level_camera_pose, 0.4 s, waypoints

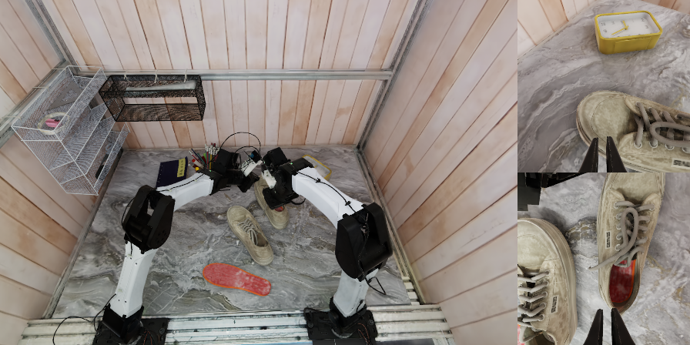R 61 739 489, -13 96 25, 90 1 43, 10. L -8 782 631, 67 59 45, 56 -1 -83, 9. Camera 869, 0 76 64, 100 0 0
R515685372487596525590501543010 L498695408567559545556499417009

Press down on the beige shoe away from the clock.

R517686375490597524593500538009
